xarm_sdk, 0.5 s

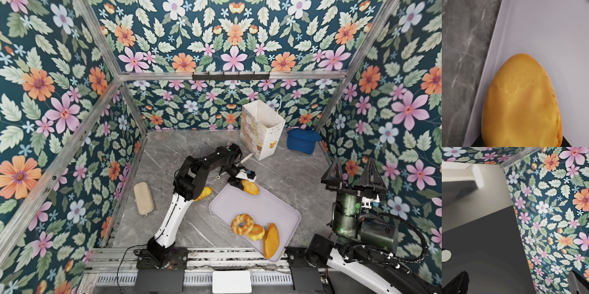R 169 -307 457, 83 -21 52, 56 27 -79, 94. L 325 -60 28, -36 -60 -71, -85 52 -1, 49. Camera -115 62 881, 63 0 -77, -1 -100 -1
right.set_servo_cartesian([169.2, -306.5, 456.7, -56.6, 19.8, -91.7])
right.set_gripper_position(844)
left.set_servo_cartesian([325.0, -59.8, 27.5, -179.3, -44.6, -122.1])
left.set_gripper_position(444)

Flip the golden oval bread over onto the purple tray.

right.set_servo_cartesian([169.2, -306.5, 456.7, -56.7, 19.7, -91.8])
right.set_gripper_position(850)
left.set_servo_cartesian([325.3, -59.6, 27.5, -179.3, -44.6, -122.1])
left.set_gripper_position(579)
